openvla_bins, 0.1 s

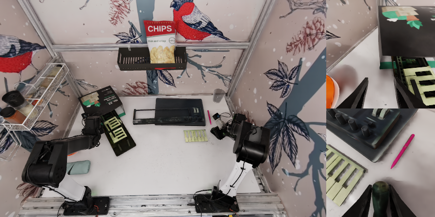R 329 140 999, -36 7 93, 84 -42 35, 33. L -426 118 943, -45 -13 88, 83 -42 36, 50. Camera 874, 0 -65 -76

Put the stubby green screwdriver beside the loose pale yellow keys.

128 129 128 128 129 128 61 128 128 128 128 128 128 144
